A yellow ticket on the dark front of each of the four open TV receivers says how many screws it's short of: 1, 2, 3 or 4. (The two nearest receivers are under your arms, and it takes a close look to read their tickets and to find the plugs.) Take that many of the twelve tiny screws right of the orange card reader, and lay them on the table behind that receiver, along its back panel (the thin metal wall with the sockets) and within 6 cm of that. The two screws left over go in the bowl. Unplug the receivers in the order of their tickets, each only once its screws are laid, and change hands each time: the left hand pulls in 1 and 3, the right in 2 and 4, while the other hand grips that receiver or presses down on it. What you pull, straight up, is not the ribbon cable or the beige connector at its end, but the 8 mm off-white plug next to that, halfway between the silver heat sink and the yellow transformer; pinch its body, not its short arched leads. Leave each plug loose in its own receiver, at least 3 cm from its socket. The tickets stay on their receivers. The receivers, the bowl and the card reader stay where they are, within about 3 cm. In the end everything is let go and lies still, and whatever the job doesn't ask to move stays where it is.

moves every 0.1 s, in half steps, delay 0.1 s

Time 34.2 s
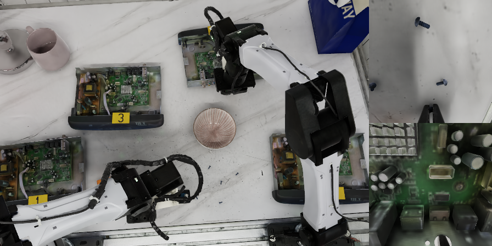C571 R532706342501600498599500514018 L474708265498600498509498400004

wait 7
R500490500 L501490502
R500480500 L501482502
R499450498500506500500 L501454502502490499496
R500420497500512500500 L500428503502480499496
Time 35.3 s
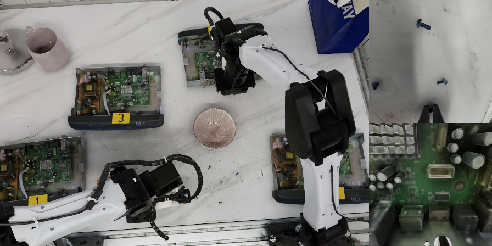C571 R533706341501600497599499514018 L474707265499600499509499400004

R500382480501524502500 L492402529504462499497
R501358457503534500500 L481390552506448498497
R505378414500540500500 L457414589506440501497
R507410385497542500500 L437444617505438504497
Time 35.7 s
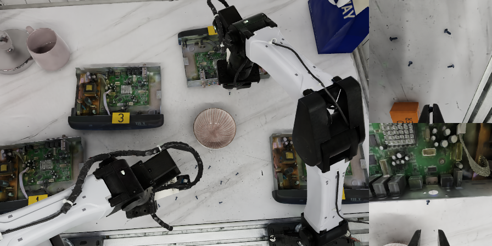C571 R533689338499600501600501501018 L475691273505600504530502405004

R507456362493538498500 L429474635505442506497
R508488360492538496500 L432490643504446505497
R506500364495538496500 L440498650505450504497
R504500368500540500500 L443498655507452500497
